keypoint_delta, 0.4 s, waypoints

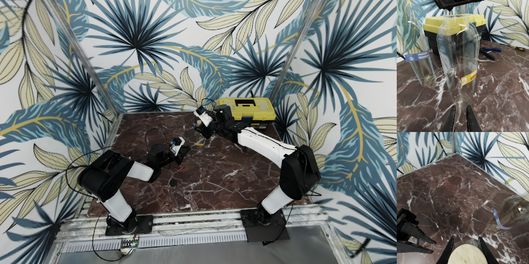R -1 583 504, -70 52 49, 57 1 82, 27. L -57 689 442, 78 20 59, 61 -1 -79, 13. Camera 813, 0 78 63, 100 0 0

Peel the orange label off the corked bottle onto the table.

R500505501516498528487498484 L506497509497495508502494500
